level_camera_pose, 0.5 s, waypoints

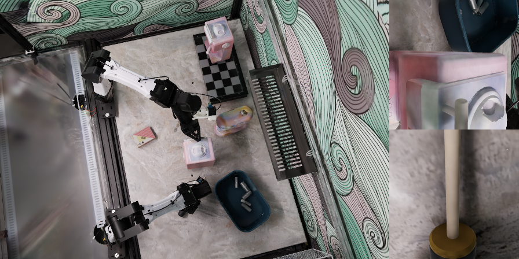R -30 1401 10, 2 99 -13, 83 -9 -55, 39. L 11 1213 266, 44 66 -60, 12 -71 -69, 28. Camera 1417, 0 97 24, 100 0 0
R493850252502599487583491445039 L503803317544566440512429431028

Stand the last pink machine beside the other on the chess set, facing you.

R493847252503599487583491445000 L503803317545566440512429431027
